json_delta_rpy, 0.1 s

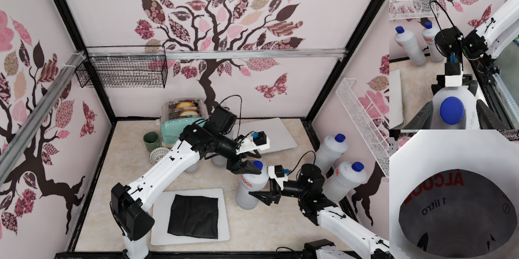R 221 -108 219, 22 97 -10, 97 -23 -3, 77. L 223 -97 349, -18 -85 -49, -98 21 0, 54. Camera -128 87 918, 66 1 -75, -1 -100 -2

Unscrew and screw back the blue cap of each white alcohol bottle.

{"right": {"grip": 0.39}, "left": {"position": {"x": 0.5, "y": 0.3, "z": 0.2}}}
